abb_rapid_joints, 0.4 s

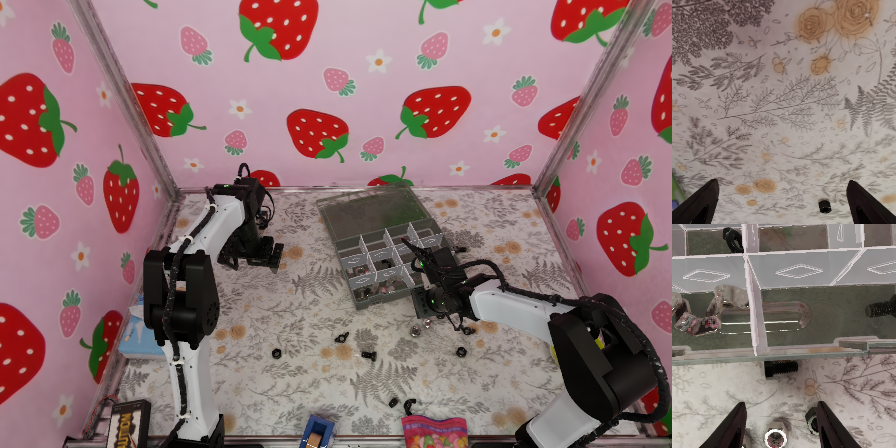R joints 27 94 50 -18 7 12, 334 -157 53, 45 10 -89, 23 -97 1, 53. L joints -7 121 103 -73 -1 0, 402 256 103, 0 0 -100, -12 -99 0, 95. Camera -124 46 900, 64 1 -77, 0 -100 -2
T_ROB_R: MoveAbsJ [27.5,94.4,49.6,-18.5,7.0,11.6], vmax, fine, tool0;
T_ROB_R: g_MoveTo 53.0;
T_ROB_L: MoveAbsJ [-7.4,120.7,103.1,-72.6,-0.7,-0.2], vmax, fine, tool0;
T_ROB_L: g_MoveTo 95.4;

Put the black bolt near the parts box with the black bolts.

T_ROB_R: MoveAbsJ [26.6,103.5,50.4,-8.9,6.4,8.1], vmax, fine, tool0;
T_ROB_R: g_MoveTo 47.9;
T_ROB_L: g_MoveTo 95.6;
